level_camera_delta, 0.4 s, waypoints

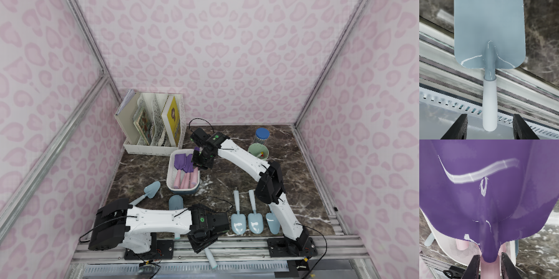R -57 755 445, -39 92 3, 91 39 -13, 19. L -13 828 127, 9 98 -15, 86 0 51, 47. Camera 894, 1 77 64, 100 -1 0

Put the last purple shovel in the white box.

R452517512501489515481 L500500500500500500501
